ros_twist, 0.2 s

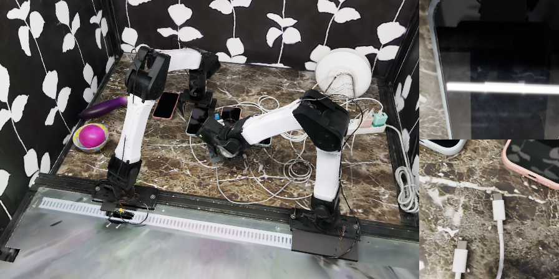R 191 28 66, 61 20 -77, 42 -90 10, 33. L 355 147 48, -7 3 -100, 0 -100 -3, 90. Camera -642 -85 1025, 67 12 -74, 17 -98 -1

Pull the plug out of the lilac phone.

right_twist: {linear: {x: -0.052, y: -0.080, z: 0.215}, angular: {x: 0.14, y: -0.05, z: -0.02}}
right_gripper: {position: 0.034}
left_twist: {linear: {x: -0.100, y: 0.046, z: 0.181}, angular: {x: -0.04, y: -0.11, z: 0.00}}
left_gripper: {position: 0.091}
